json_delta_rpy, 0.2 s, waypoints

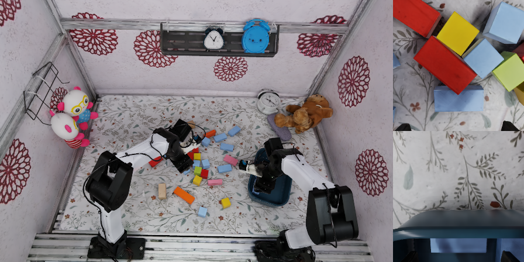R 248 -235 57, 5 19 -98, 94 -34 -2, 70. L 330 83 71, 16 -19 -97, -78 -62 0, 75. Camera -146 18 981, 57 1 -82, 2 -100 1

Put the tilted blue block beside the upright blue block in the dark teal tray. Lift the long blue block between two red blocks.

{"right": {"position": {"x": 16.0, "y": 3.7, "z": 66.3}, "rotation": {"roll": 1.5, "pitch": -1.5, "yaw": -4.9}, "grip": 0.84}, "left": {"grip": 0.85}}
